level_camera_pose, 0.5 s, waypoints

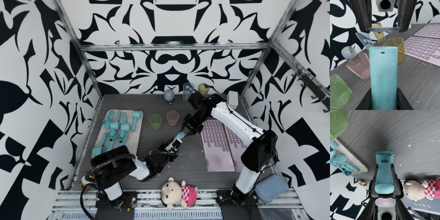R 104 685 395, -48 87 -13, 76 33 -56, 27. L 59 767 385, 53 17 83, 76 35 -55, 31. Camera 887, 0 78 62, 100 0 0
R526671349452587487576533444027 L515692346553517583576535445031

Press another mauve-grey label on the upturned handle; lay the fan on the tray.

R526672349452587488576534444021 L515692346553517583576535445019
